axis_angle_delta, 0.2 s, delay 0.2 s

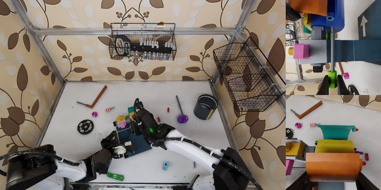R 295 -41 184, 68 32 -66, 39 -92 -5, 72. L 250 89 129, 97 -16 -17, -18 -4 -98, 12. Camera -112 -78 901, 63 3 -78, 2 -100 -2

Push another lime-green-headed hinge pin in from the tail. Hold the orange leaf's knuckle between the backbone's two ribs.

right position: -0.1 -0.2 -0.2; rotation: -0.91 0.15 -0.40 1.2; gripper: 3.0
left position: 0.0 0.0 0.0; gripper: 0.0
